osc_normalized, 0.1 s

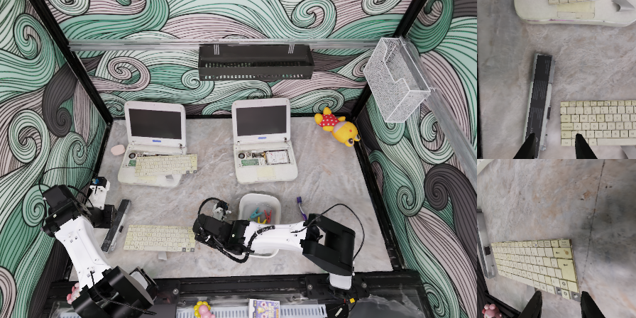R 175 138 67, 33 52 -79, -22 -77 -60, 33. L 220 423 158, 46 -4 -88, -8 -100 0, 33. Camera -111 33 987, 53 -3 -84, -3 -100 1

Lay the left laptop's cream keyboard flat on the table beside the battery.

[0.049, 0.026, 0.000, 0.024, 0.000, -0.002, 0.26, 0.000, 0.000, 0.000, 0.000, 0.000, 0.000, 0.26]
